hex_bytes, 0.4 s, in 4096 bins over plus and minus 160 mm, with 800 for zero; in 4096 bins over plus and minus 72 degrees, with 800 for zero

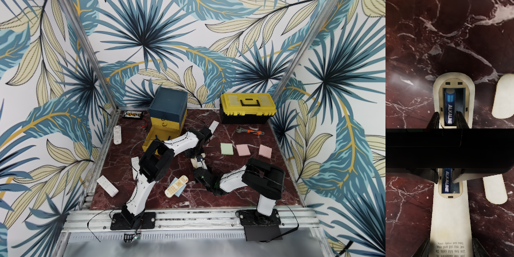R 78 886 378, -28 61 74, 93 -2 36, 43. L 44 865 449, -6 99 15, 94 0 35, 18. Camera 901, 4 80 60, 100 -5 0

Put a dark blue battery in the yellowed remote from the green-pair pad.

800800800800800800FFF8C187A7BC7D271E7F0D2C
